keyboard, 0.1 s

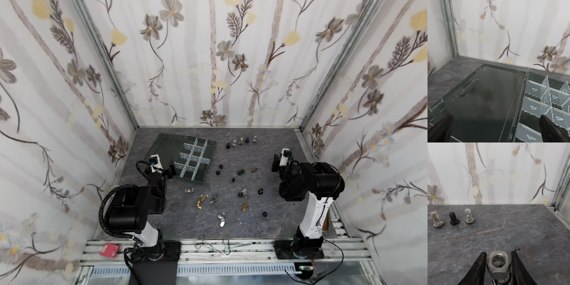R 379 817 576, 0 14 99, 100 0 0, 26. L -250 775 499, -11 16 98, 98 -12 13, 93. Camera 907, 1 77 63, 100 -2 0

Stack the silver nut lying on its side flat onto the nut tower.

R> f1 x26
